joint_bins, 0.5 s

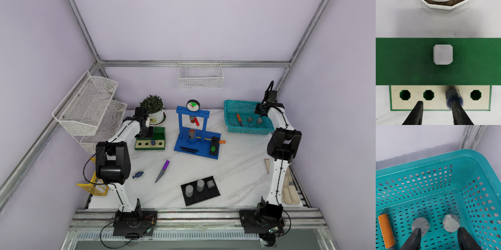R joints -12 137 126 -37 6 8, 609 -448 127, 62 -25 -74, -37 -93 0, 44. L joints -1 107 82 -45 -1 -1, 430 297 95, 35 0 -94, 1 -100 0, 33. Camera -117 57 869, 63 -1 -77, -1 -100 0

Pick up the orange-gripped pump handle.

141 127 114 136 112 108 104 128 126 130 137 128 127 94
